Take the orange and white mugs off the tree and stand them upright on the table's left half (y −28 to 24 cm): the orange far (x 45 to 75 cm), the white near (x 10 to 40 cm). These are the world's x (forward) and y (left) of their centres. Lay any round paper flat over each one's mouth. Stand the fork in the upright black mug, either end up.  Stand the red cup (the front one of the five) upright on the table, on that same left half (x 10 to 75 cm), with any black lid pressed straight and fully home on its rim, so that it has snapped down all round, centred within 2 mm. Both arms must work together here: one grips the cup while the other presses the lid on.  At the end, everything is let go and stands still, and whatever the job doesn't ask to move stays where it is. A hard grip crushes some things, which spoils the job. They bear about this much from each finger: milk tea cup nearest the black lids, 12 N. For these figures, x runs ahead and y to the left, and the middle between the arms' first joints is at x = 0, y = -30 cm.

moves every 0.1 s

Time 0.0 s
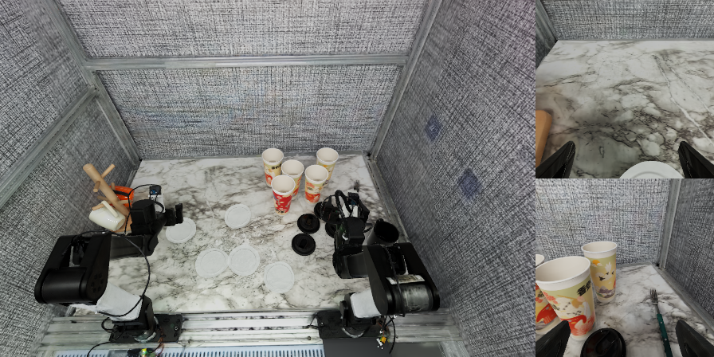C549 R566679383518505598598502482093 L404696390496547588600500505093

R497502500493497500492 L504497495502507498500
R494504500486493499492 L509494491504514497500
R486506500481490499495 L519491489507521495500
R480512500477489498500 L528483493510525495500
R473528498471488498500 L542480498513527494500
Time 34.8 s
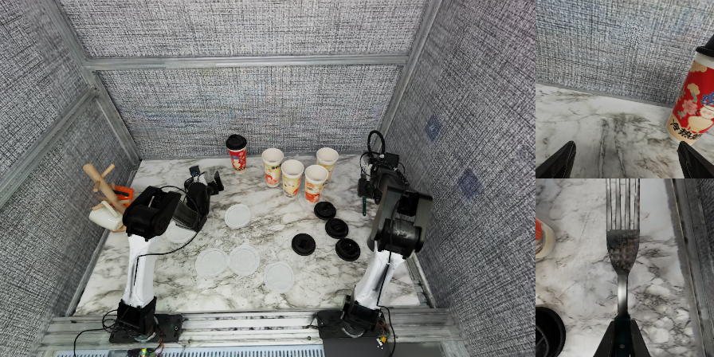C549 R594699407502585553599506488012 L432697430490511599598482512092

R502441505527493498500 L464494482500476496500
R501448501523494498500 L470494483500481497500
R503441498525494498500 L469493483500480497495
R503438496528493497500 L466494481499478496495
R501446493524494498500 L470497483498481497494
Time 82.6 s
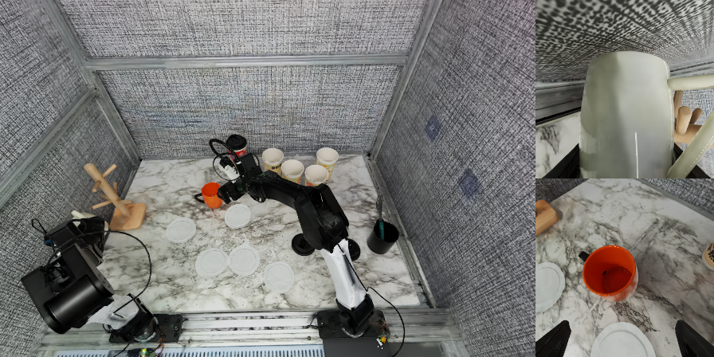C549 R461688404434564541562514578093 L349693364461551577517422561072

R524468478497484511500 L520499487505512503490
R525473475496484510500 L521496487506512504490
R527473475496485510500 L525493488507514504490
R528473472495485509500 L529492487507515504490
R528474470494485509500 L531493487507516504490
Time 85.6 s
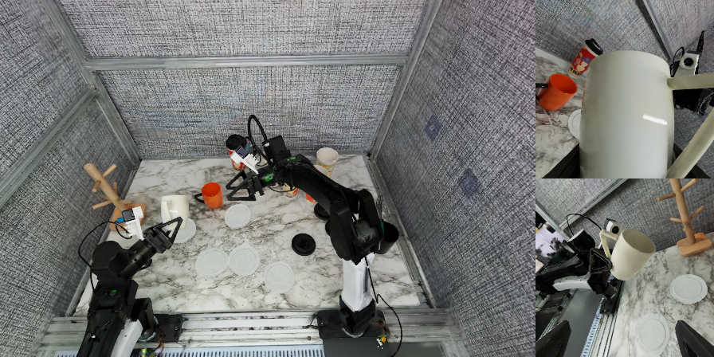C549 R470649367407518468482553583093 L433661352557502582558428462072

R499501498 L531495514511509505490
L525494512512507504490
L525492509514509504490
L524489506516510504490
L523488505516510504490
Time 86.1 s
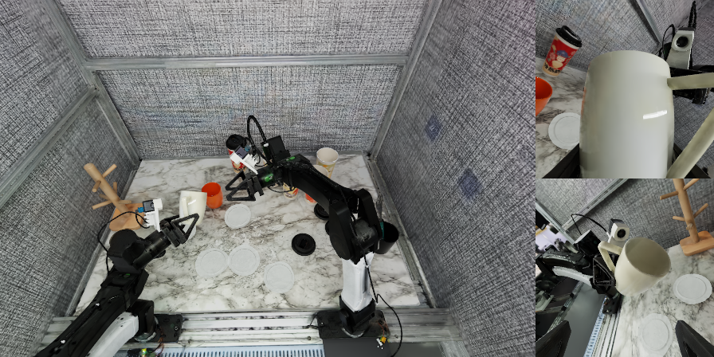C549 R469649366407517467481555581093 L444662357568501573556435449072

L517488501513508502490
L516487498513509502490
L515484497514510501490
L516486498513511502490
L516488498511510502490
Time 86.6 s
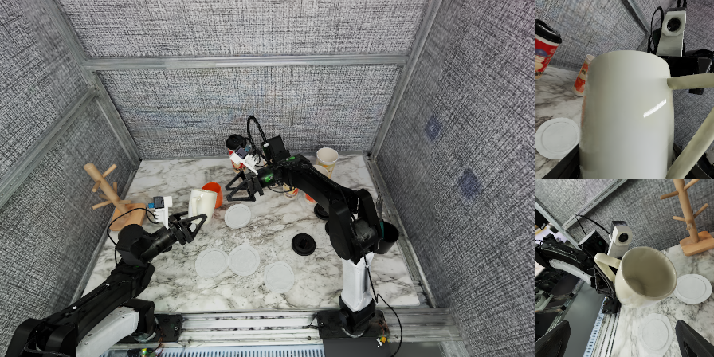C549 R469649366407518466481554582093 L449662358576499565552441439072

L514486497511509501490
L513487496512511502490
L512491495512513503490
L512493494512515503490
L509493494510512502490
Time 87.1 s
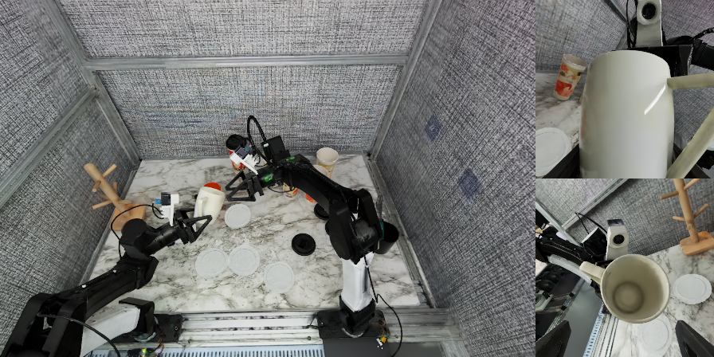C549 R469649366407518466481554582093 L454661358585496553543448426072

L505493495508507501490
L503493495506504500490
L501496498504501500490
L500498500
hold
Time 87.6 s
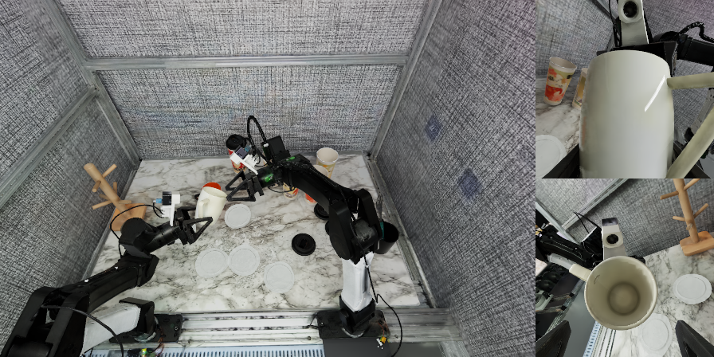C549 R469649366407518466481554582093 L455659356588494547539453421072

hold
hold
hold
L500502501
L500502501
